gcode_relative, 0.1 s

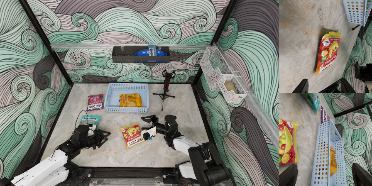R 265 -93 151, 40 89 -24, 45 4 89, 76. L 200 132 100, 47 -67 -58, 39 -43 81, 45. Camera -118 -74 912, 64 1 -77, 1 -100 0

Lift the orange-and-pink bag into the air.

T1 G91 G1 X-0.5 Y0.1 Z-0.9 A-0.8 B-1.8 C0.4 S76.0
T2 G91 G1 X-4.6 Y-13.1 Z-0.6 A-0.9 B-0.5 C0.1 S45.9
